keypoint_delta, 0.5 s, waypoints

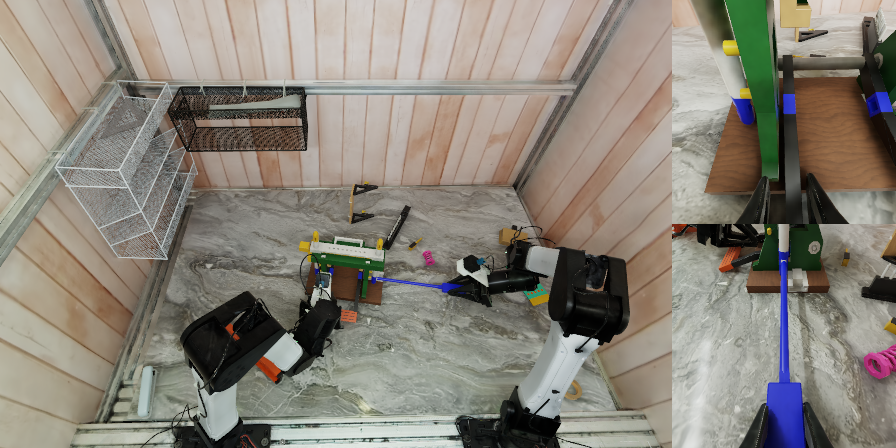R 312 844 468, -85 51 13, 16 1 99, 24. L -24 860 455, 15 43 89, 99 0 -16, 27. Camera 887, 0 78 63, 100 0 0

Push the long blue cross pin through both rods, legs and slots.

R500500500504500523497500476 L501499501487501501515501497
